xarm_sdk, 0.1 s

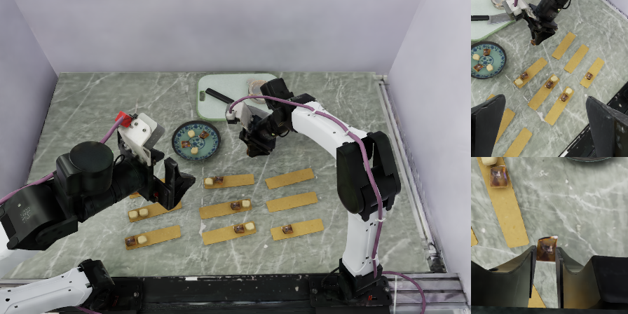R 373 -74 86, 10 59 -80, 98 -18 -2, 21. L 167 99 351, 67 -67 -32, -67 -73 13, 88. Camera -179 6 955, 52 -3 -85, -2 -100 3
right.set_servo_cartesian([372.8, -73.6, 85.7, -178.9, -36.8, 78.8])
right.set_gripper_position(207)
left.set_servo_cartesian([167.5, 99.4, 351.1, 157.3, -69.5, -21.2])
left.set_gripper_position(850)

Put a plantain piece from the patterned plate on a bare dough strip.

right.set_servo_cartesian([340.1, -110.7, 94.2, -178.8, -38.6, 89.8])
right.set_gripper_position(181)
left.set_servo_cartesian([167.5, 99.4, 351.1, 157.3, -69.6, -21.2])
